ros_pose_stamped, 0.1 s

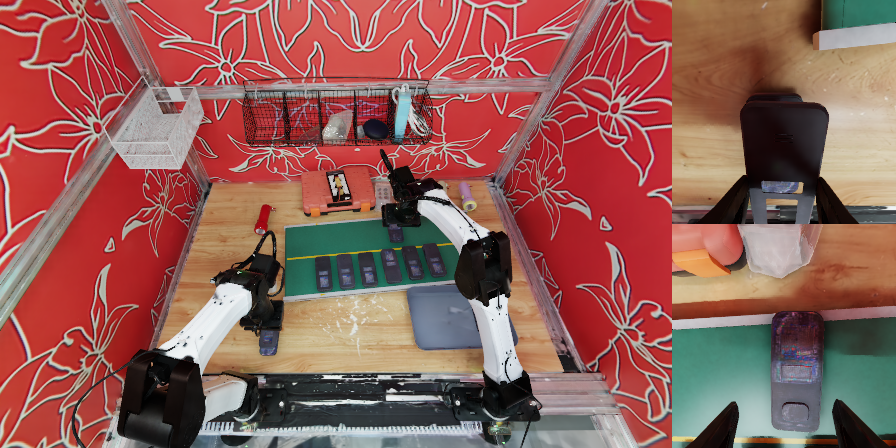R 503 -115 83, 33 9 -94, 4 -100 -8, 69. L 179 259 60, 0 -1 -100, -1 -100 1, 47. Camera -99 63 864, 61 2 -79, 0 -100 -2
right_pose: {position: {x: 0.5033, y: -0.1147, z: 0.0828}, orientation: {x: -0.985, y: -0.011, z: -0.166, w: 0.043}}
right_gripper: {position: 0.0693}
left_pose: {position: {x: 0.1792, y: 0.2591, z: 0.0602}, orientation: {x: 1.000, y: -0.005, z: -0.002, w: 0.006}}
left_gripper: {position: 0.0469}

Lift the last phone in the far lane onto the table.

right_pose: {position: {x: 0.5041, y: -0.1223, z: 0.0759}, orientation: {x: -0.987, y: -0.009, z: -0.163, w: -0.003}}
right_gripper: {position: 0.0697}
left_pose: {position: {x: 0.1712, y: 0.2641, z: 0.0521}, orientation: {x: 1.000, y: 0.000, z: -0.007, w: -0.002}}
left_gripper: {position: 0.0027}
